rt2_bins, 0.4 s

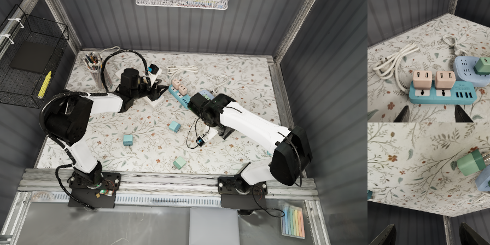R 213 -213 147, 35 -37 -86, 75 67 2, 70. L 413 51 137, 60 -70 -38, -75 -66 4, 49. Camera -190 -47 900, 47 0 -88, 3 -100 2

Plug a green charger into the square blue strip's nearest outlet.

0 128 127 128 128 128 128 65 128 128 128 128 128 128 126
